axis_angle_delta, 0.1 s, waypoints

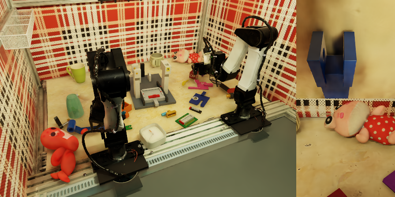R 375 -315 109, 97 -13 -23, -12 -99 4, 92. L 173 359 46, 6 41 -91, -98 22 4, 56. Camera -517 394 640, 75 -32 -58, -39 -92 0

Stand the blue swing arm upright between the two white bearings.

left position: 0.9 0.7 -1.9; rotation: -0.32 -0.90 -0.29 1.7; gripper: 5.6
